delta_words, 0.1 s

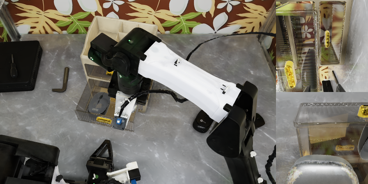R -23 581 385, -3 98 21, -97 -8 23, 55. L -93 689 283, 17 8 98, -2 100 -7, 27. Camera 779, 0 82 57, 100 0 0

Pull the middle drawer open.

R left 19 down 5 away 3 tipaway 1 cw 1 tipleft 1 close 5 L right 0 tipaway 0 open 1
